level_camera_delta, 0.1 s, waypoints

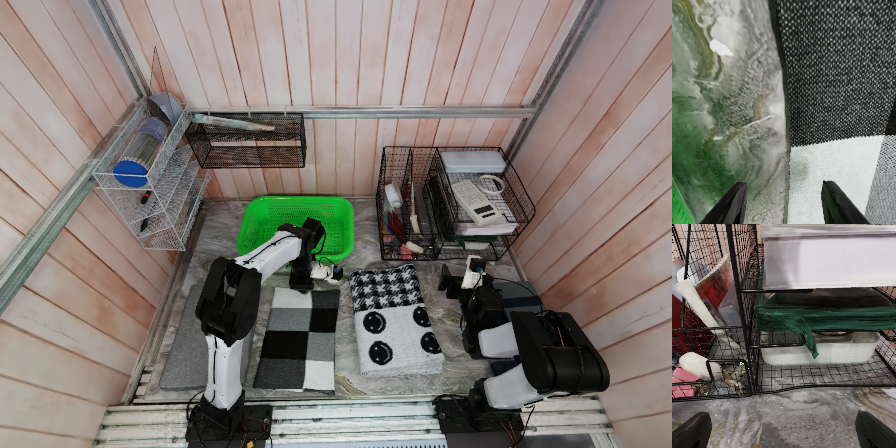R 368 783 467, 9 19 98, 100 0 -9, 88. L -96 845 453, 1 100 2, -6 2 -100, 45. Camera 885, 0 77 63, 100 0 0

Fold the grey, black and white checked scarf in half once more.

L497502492496501502499
